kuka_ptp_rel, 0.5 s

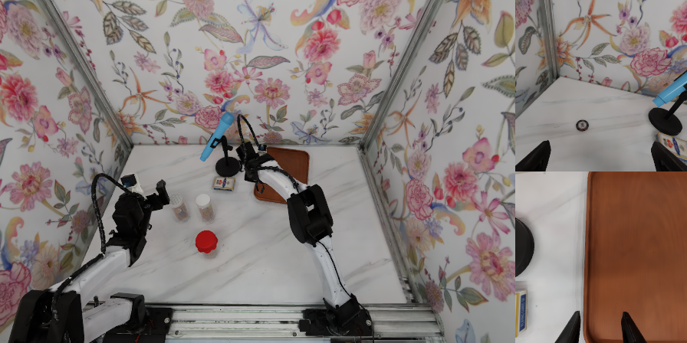R joints 31 134 116 -45 22 34, 510 -70 82, 55 -11 -83, -17 -98 1, 38. L joints -4 65 24 30 -12 -11, 368 311 204, 98 13 -17, 16 -98 14, 93. Camera -130 -66 898, 63 1 -78, 1 -100 -1

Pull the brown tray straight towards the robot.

R: PTP_REL {A1 0.45, A2 6.63, A3 5.75, A4 0.63, A5 0.34, A6 0.85}
R: GRIP(31.8)
